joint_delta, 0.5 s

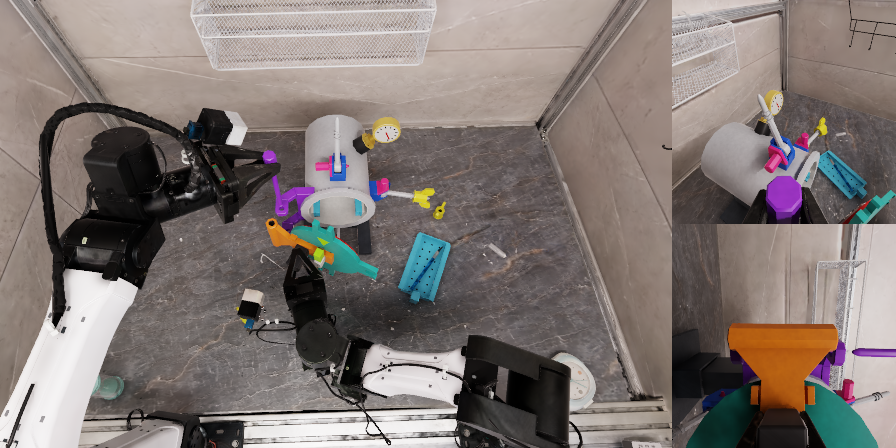R joints 71 111 56 56 59 -91, 292 87 200, 98 20 0, 0 1 100, 22. L joints -9 79 80 -23 48 17, 362 117 387, 49 -84 -23, -87 -50 -1, 17. Camera 33 30 838, 45 -2 -89, -4 -100 0

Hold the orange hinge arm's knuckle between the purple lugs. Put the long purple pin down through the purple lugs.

R498489492498496506489 L500499500501495500485
